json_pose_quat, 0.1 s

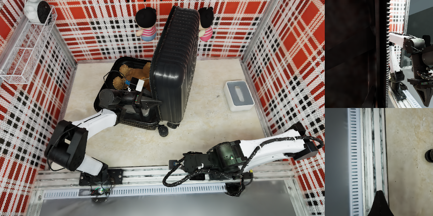R -2 -72 152, 11 48 -87, 99 -2 11, 0. L 211 17 338, -24 -96 15, -97 25 0, 6. Camera -166 17 930, 50 -1 -86, -4 -100 -1
{"right": {"position": [-0.002, -0.072, 0.152], "rotation": [0.136, -0.682, -0.685, -0.216], "gripper": 0.000}, "left": {"position": [0.211, 0.017, 0.338], "rotation": [0.599, 0.399, -0.515, 0.466], "gripper": 0.006}}

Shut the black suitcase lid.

{"right": {"position": [0.019, -0.027, 0.173], "rotation": [0.157, -0.715, -0.614, -0.294]}, "left": {"position": [0.218, 0.036, 0.337], "rotation": [0.585, 0.423, -0.498, 0.480], "gripper": 0.001}}
